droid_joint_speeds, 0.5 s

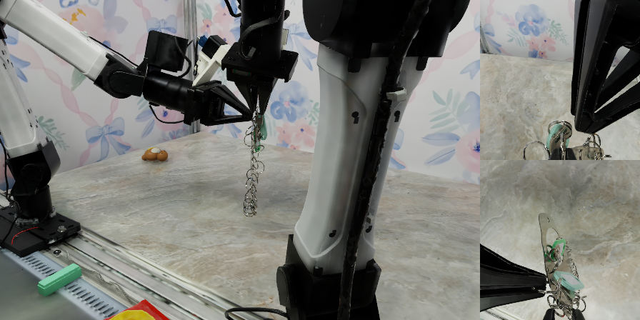R joints 51 80 85 -68 6 32, 216 -69 247, 36 28 -89, 33 -93 -16, 11. L joints -44 76 39 23 33 10, 229 -30 225, 22 -95 -21, -98 -22 -3, 2. Camera -304 -423 361, 76 57 -31, 60 -80 -1

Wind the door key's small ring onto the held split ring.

[0.08, -0.14, -0.23, 0.24, 0.16, 0.04, 0.88, -0.01, 0.03, -0.09, 0.22, -0.01, -0.74, 1.00]
